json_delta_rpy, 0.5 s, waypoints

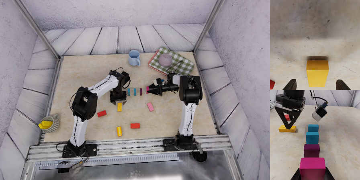R 368 -148 58, 1 99 -16, 100 -1 2, 28. L 284 62 36, -26 1 -97, -4 -100 0, 52. Camera -116 -20 955, 48 -3 -88, -6 -100 0

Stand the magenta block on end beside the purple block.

{"right": {"position": {"x": -1.4, "y": 3.1, "z": -19.0}, "rotation": {"roll": -0.1, "pitch": 2.0, "yaw": 0.0}, "grip": 0.20}, "left": {"position": {"x": 2.0, "y": -1.4, "z": -19.7}, "rotation": {"roll": 0.1, "pitch": -0.2, "yaw": 0.2}}}
